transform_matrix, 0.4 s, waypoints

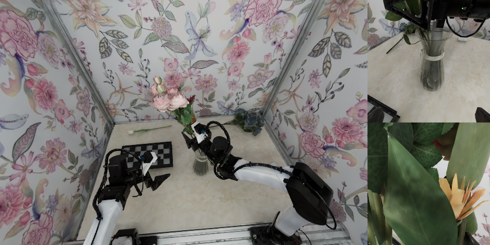R 390 25 296, 84 54 9, 52 -84 18, 77. L 250 161 221, 44 -86 -27, -89 -46 1, 95. Camera -78 71 832, 69 -2 -72, -7 -100 -3
right matrix: -0.175 0.517 0.838 0.390 0.108 -0.836 0.539 0.025 0.979 0.185 0.090 0.296; gripper: 0.077
left matrix: 0.137 -0.887 0.441 0.250 -0.235 -0.461 -0.855 0.161 0.962 0.013 -0.272 0.221; gripper: 0.095

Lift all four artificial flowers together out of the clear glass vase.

right matrix: -0.135 0.229 0.964 0.404 0.227 -0.940 0.255 0.009 0.965 0.253 0.075 0.292; gripper: 0.039
